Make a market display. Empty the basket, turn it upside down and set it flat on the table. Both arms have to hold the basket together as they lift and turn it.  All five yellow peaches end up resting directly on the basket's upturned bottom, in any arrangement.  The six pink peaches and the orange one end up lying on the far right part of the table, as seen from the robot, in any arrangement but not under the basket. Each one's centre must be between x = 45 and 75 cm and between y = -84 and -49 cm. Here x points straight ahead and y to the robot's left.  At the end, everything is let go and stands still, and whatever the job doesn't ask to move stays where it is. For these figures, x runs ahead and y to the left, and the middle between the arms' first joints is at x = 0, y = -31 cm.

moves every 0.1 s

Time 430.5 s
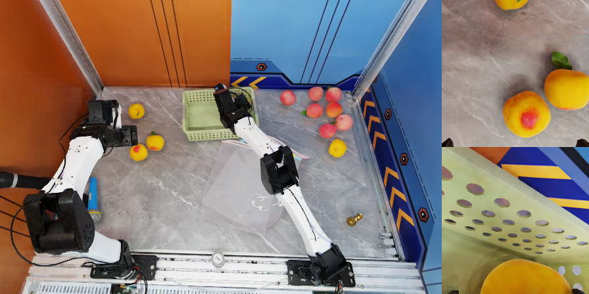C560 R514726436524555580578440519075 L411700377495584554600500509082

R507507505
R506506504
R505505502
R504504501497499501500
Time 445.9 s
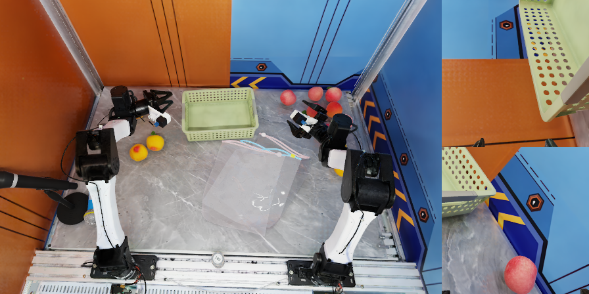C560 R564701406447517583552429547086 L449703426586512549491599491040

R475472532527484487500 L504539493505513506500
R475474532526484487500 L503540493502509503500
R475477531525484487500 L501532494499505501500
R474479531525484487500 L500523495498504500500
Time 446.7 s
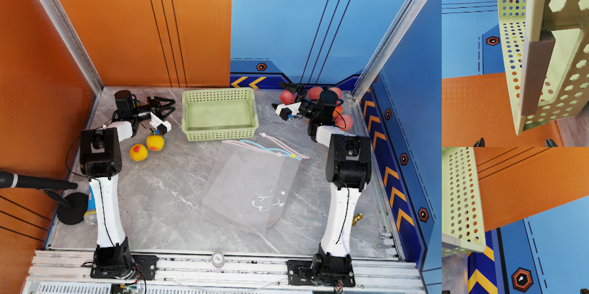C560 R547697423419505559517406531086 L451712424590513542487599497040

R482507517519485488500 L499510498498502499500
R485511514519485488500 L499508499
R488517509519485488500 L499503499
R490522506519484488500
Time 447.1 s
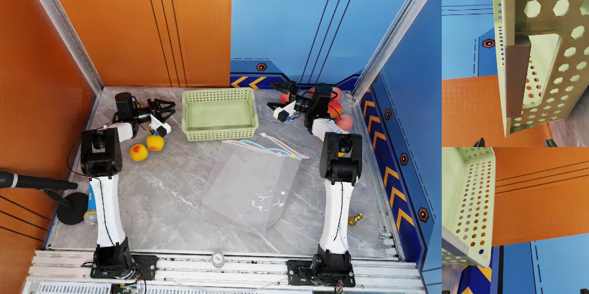C560 R542702425410507543501402518086 L450715424590513541487599496040

R491525503517487490500 L500498500
R492524503514489491500
R494521503512492493500
R495513505510496494500
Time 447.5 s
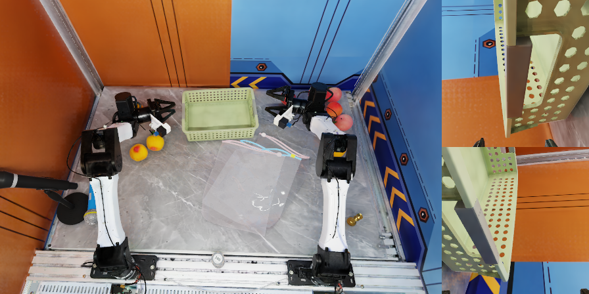C560 R541710425405510531493401508086 L450715424590513541487599496040

R497510505508499496500
R498508506506501497500
R498508508505502498500
R498509509505503498500
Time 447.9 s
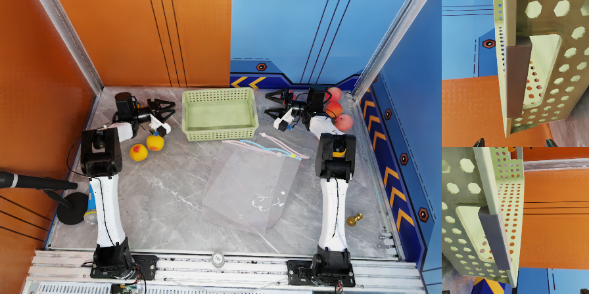C560 R540713423405510528491401506086 L450715424590513541487599496040

R499509510505503498500
R499508510505503498500
R499506510506503498500
R499502511506503498500
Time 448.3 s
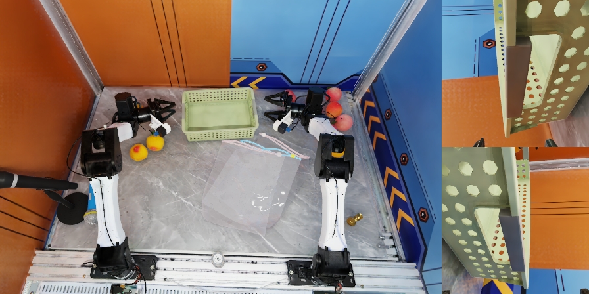C560 R540716423405511528491401507086 L450715424590513541487599496040

R499498511506503498500
R499497511507503498500
R499496511506503498500
R499497511506503498500
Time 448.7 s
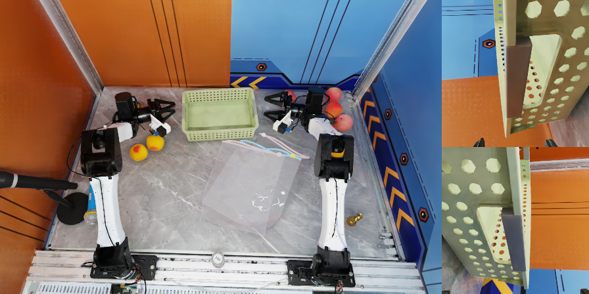C560 R540716424405510528491401506086 L450715424590513541487599496040

R499497510505503498500
R500499508504503498500
R500500506502503499500
R501501503
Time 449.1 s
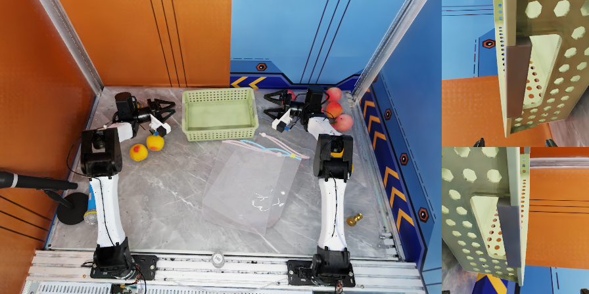C560 R540716426405511530489401501086 L450715424590513541487599496040

R501501502
hold
R500502499
R500502499
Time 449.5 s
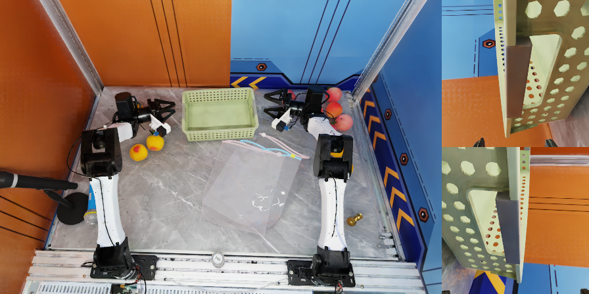C560 R540715426406511531489401501086 L450715424590513541487599496040

R500502499
R500502498
R500502499
R500502499
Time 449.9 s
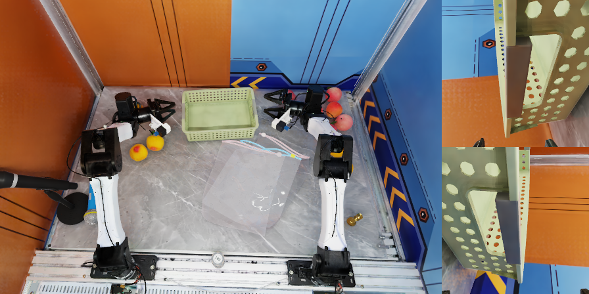C560 R540716426406511531489401502086 L450715424590513541487599496040

R500502499
R500502499
R500502499
hold
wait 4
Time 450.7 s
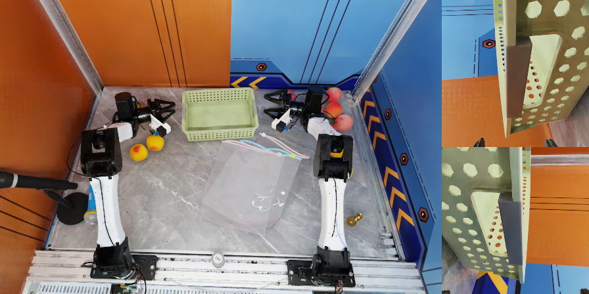C560 R540716426406511531489401502086 L450715424590513541487599496040

hold
hold
hold
hold
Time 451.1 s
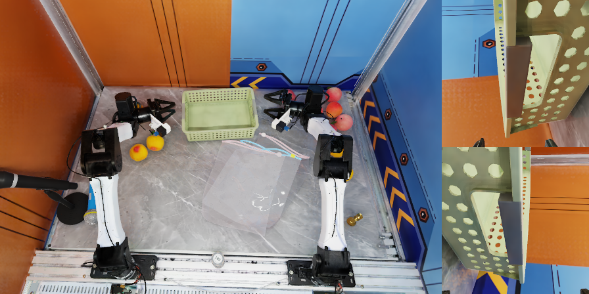C560 R540716426406511531489401502086 L450715424590513541487599496040

hold
hold
R500501500500500500495 L500500499
R500503500500500500495 L500502497
R500503500500500500492 L500502497
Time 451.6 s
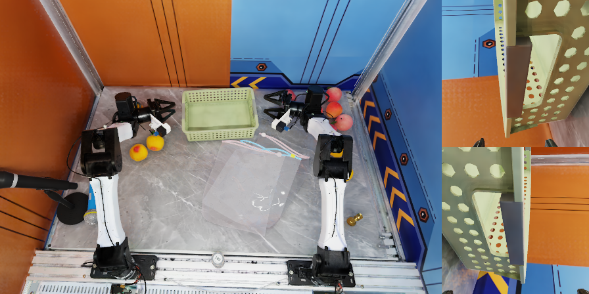C560 R540716426406511531489401503081 L450715424590513541487599496040

R500502500501500500492 L500502497
R500500500501500500492 L500501498
R500498501501500500492 L500501498
R495497499501499500492 L505500498
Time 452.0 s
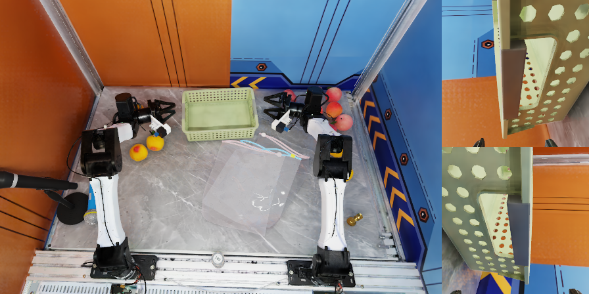C560 R540717426406511531489401503070 L450716423590514541487599495040

R489497498501498500492 L510499497500502500500
R482497496501496500492 L518497497500503500500
R477497495501495500492 L521496497500504500500
R481497496501496500492 L520496497501504500500
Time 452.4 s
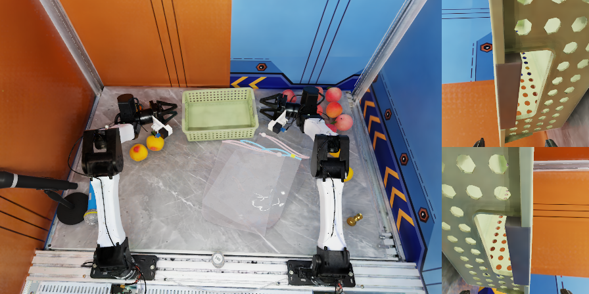C560 R535718425405511528489401503058 L453716422591514539487599495040

R484496497501497500492 L520496496501504500500
R488495498502498500492 L516496497500503500500
R490494498502498500492 L514496497500503500500
R492494499502498500492 L511496498
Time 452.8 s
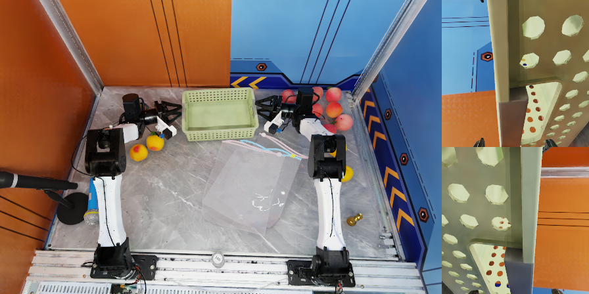C560 R531718424404511526489401503047 L457716421592514536487599496040

R492494499502498500492 L511496498
R492494499502498500494 L511496498500502500500
R491494498 L512495498500503500500
R492494499 L510496498
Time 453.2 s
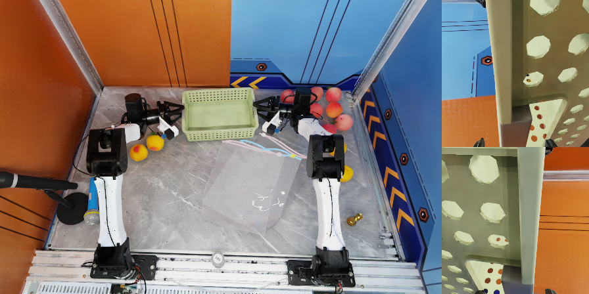C560 R529718423404511524489401503040 L460716421593514535487599496040

R493495499 L510496498
R493494499501499500500 L510496498
R495495500 L508496498
R497495500 L507496499
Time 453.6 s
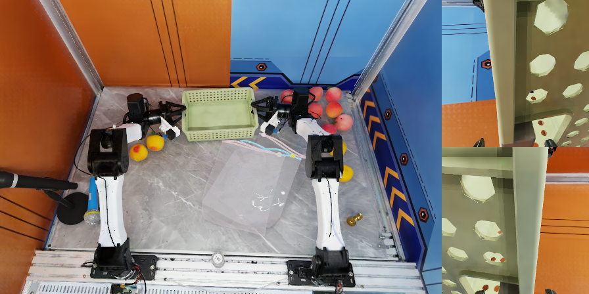C560 R527718423403511523489401502040 L461716420593514534487599496040

R498495501 L505496499
R499495501 L504496499
R499495501 L504496499
R499495501 L504496499
R499495501 L503496499
R499495501 L503498499
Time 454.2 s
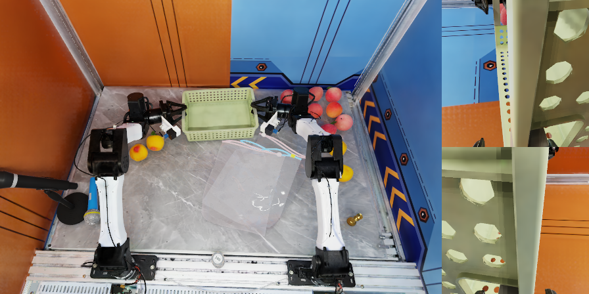C560 R527718423403511523489401502040 L462715420593514534487599497040

R499495501
R499495501
R499495501 L499502500
R500495501 L500502500
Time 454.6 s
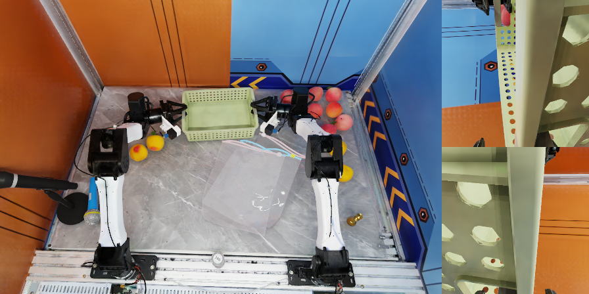C560 R526718423403511523489401502040 L463715420593514534487599497040

R500496501
R501496501
R501496501
R501496501
R501497501
R501497501
R501496501
R501497501
R501497501
R501497501
R501497501
R501497501
R501498500
R500498500501500500495 L499501500500501500495
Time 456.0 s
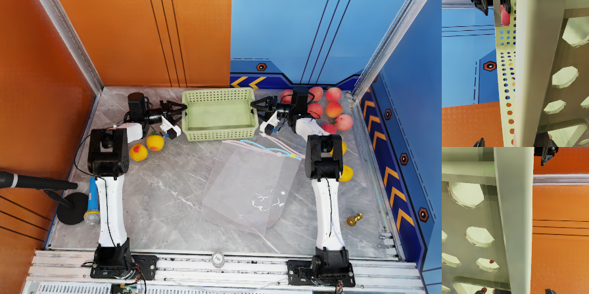C560 R526718423403511523489401502039 L462715420593514533487599496039

R500498500501500500495 L500501500500501500495
R500498500501500500494 L500500500501500500494
R500498500501500500494 L499500501501500500494
R500498500501500500494 L500500500501501500494
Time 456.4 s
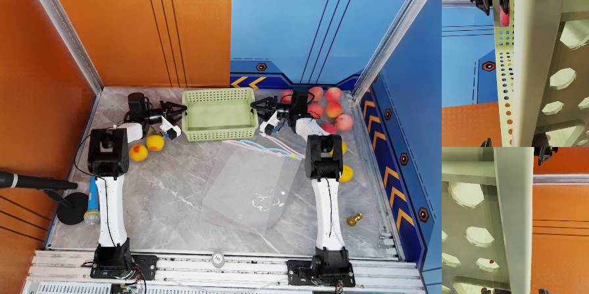C560 R526717423403511523489401502031 L462715420593514533487599495030

R500498500501500500494 L500500500501501500494
R500499500501500500494 L500499501501500500494
R500499500501500500494 L500500500501501500494
R500499500500500500494 L500501500501500500494
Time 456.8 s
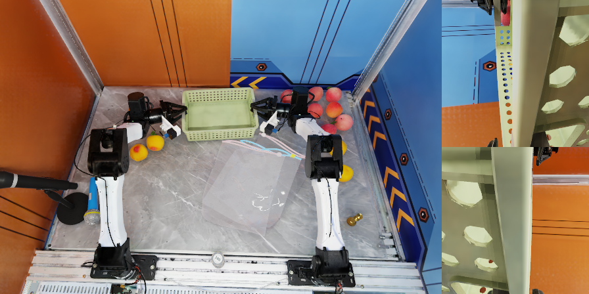C560 R526717423403511523489401501023 L462715420593514533487599496022

R500499500500500500494 L500501500501500500494
R500499500500500500494 L500501500501501500494
R500499500500500500494 L500501500501500500494
R500500500500500500494 L500501500501500500494
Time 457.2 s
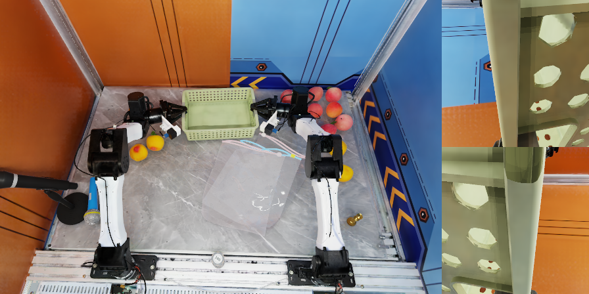C560 R526717423403511523489401501015 L462715420593514533487599496015

R500500500500500500494 L500501499500501500494
R500500499500500500495 L500502499500500500495
R500500499500500500495 L500502499500500500507
R500500499500500500495
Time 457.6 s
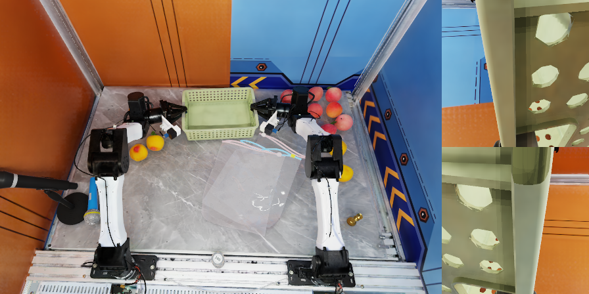C560 R526717423403511523489401501015 L462715420593514534487599497015

R500500500500500500507 L500502499
hold
hold
hold
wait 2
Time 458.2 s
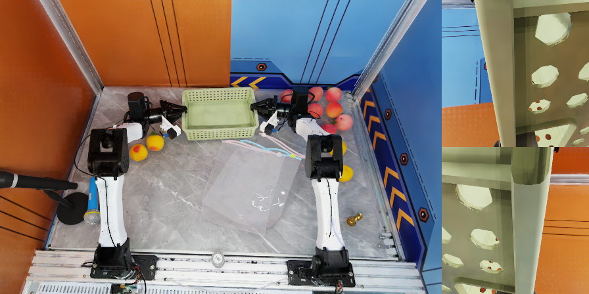C560 R526717423403511523489401501015 L462715420593514534487599497015

L500502499
hold
hold
hold
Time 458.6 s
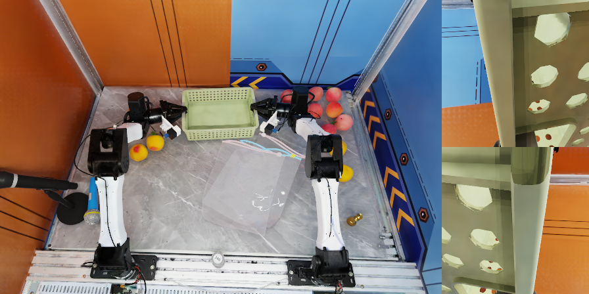C560 R526717423403511523489401501015 L462715420593513534487599497015

hold
R500493501 L500494501
R500485502 L500486502
R500473503496500501500 L500474503495500498500
R500460505492500501500 L500462505492500497500
R500457505486501503500 L500457505486499494500
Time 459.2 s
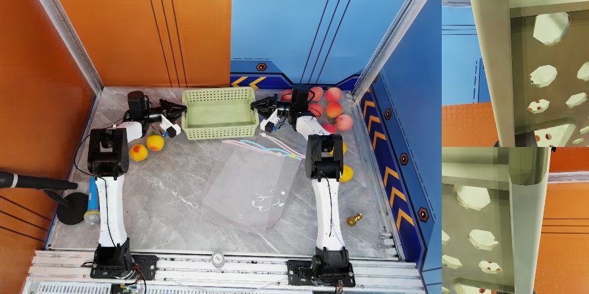C560 R526714423403512523490401507014 L462713421593514533488599492015

R500457504482501504500 L500455504481498492500
R500462501477501505500 L500458501477497491500
R499470500474501505500 L500461502475497490500
R499479499472501505500 L500466502473497490500
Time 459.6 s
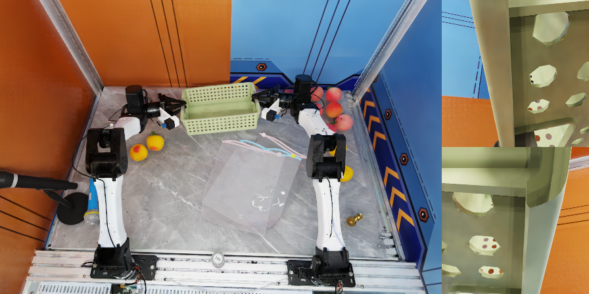C560 R526705425403512523494403524014 L463707421594514532495597475015

R499484498471501505500 L499467503473497490500
R499485498471501506500 L499469502473497489500
R499486498471501506500 L500470501473497489500
R499485498471501506500 L501471501473497489500
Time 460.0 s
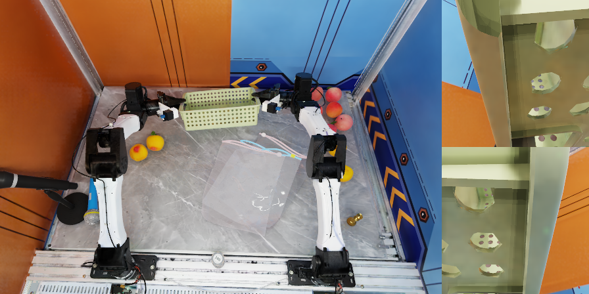C560 R526703425403513522500413549014 L463705422594514531504587450014

R499483499472501506500 L500470501473498489500
R499484499472501506500 L500469501473498489500
R499486498471501506500 L500471500473499489500
R499492498470501506500 L500474501472498489500
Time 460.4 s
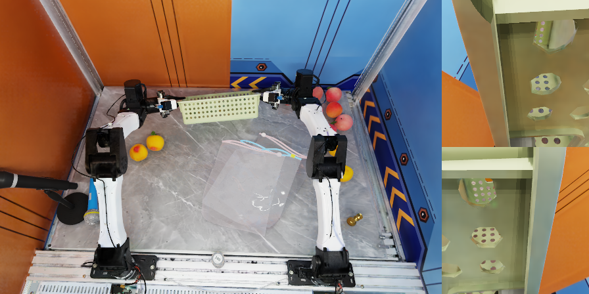C560 R526699425403513522507430571015 L463703423595514530513569429014

R499496497470501506500 L500477501472498490500
R499498498470501506500 L500481502472498490500
R499501498470501506500 L500484502471498490500
R498501498470501506500 L500486503471498490500
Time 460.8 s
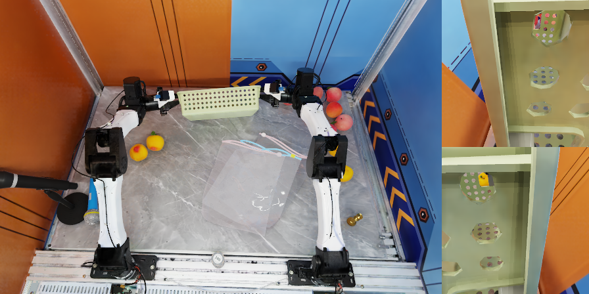C560 R526698425403513522513450586015 L463700423595513528519549415015

R498504498469501506500 L500490503471498490500
R498506498469501506500 L500494503470498490500
R498507498469501506500 L500498504470498490500
R498510498469502505500 L500500504469497492500
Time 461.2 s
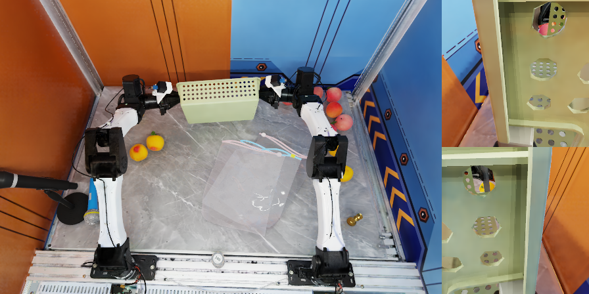C560 R526697425403514522518474595016 L462699423596513526523525406016

R498511498468503503500 L499500505469496494500
R497511499468504502500 L499500506469495495500
R497511500468505501500 L498500506469493496500
R497517500467506501500 L498505507468492497500
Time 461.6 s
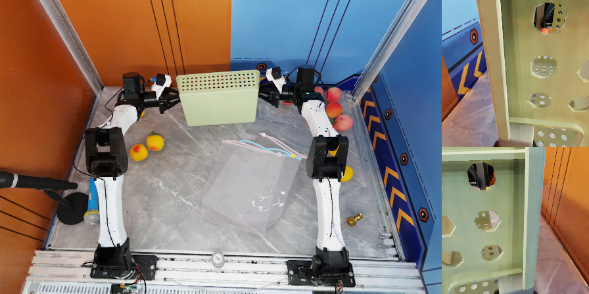C560 R527695425404516522522499597016 L463699423596514524524499403016

R497523500466508500507 L497509507467491498500
R497527501467508500500 L497512509468490499500
R496528501467509500500 L497514509468489499500
R496528502468509499500 L496514509469489500500
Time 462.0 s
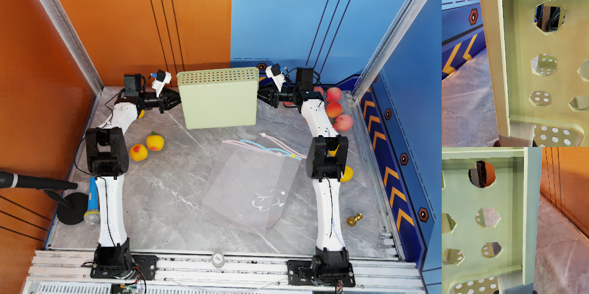C560 R527698425405520524529525592016 L462701423596518523527472408016

R497528502468510499500 L496514510470488501500
R497527501469510499500 L496514510471488501500
R497528502470510500500 L496515510471487501500
R497528501470510500500 L496515510472487502500
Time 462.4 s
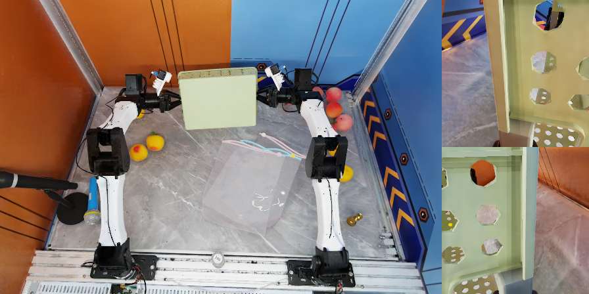C560 R527701426407526527536547580017 L462704423595523523532449420017

R497529501470510500500 L496515511472486502500
R497529500470510501500 L496516511472486502507
R496529500470510501500 L496517510472486502500
R496529499471510501500 L496517509473486502500
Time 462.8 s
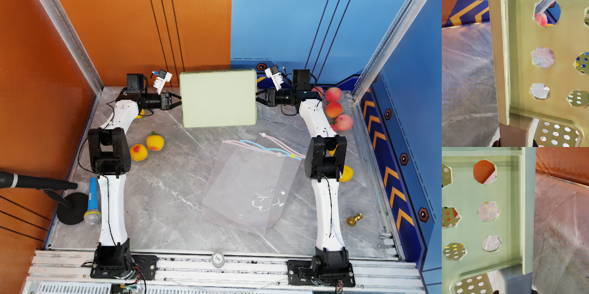C560 R526704426410532529543565563017 L462707424592529525539432438017

R497529499471510501500 L496518508473486502500
R497530500472511501500 L497519507474487502500
R498531500472511502500 L498520507474487501500
R498533500473511502500 L498521506474487501500
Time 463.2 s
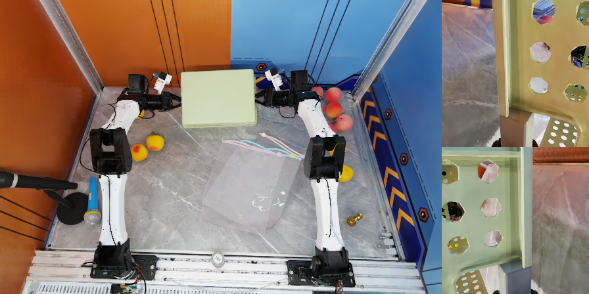C560 R526708426412537530547577543017 L461712425590535526543420459017

R498535499472511502500 L497522505475486501500
R497537499473511502500 L497522506476486501500
R497538498473511502500 L496522507477485502500
R496541497472511502500 L496525506476485501500
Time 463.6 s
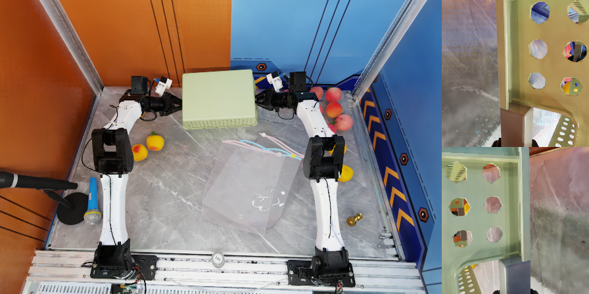C560 R527711427415541533549584521017 L462716425588539527545413481018

R496544497472512503500 L495527505476485501500
R496548496478508502500 L495530504481488502500
R496551496483505502500 L495531503487491502500
R496546497490502501500 L496528503492493503500
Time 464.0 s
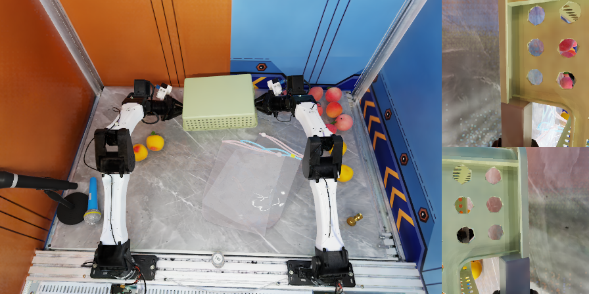C560 R527718426417545533549587502017 L462723424586543526545411499018

R496543498493501501500 L496524505496495503500
R496539498495500501500 L495520507499495503500
R496537499497499501500 L495517508500496503500
R496536498497499501500 L496515507500496504500
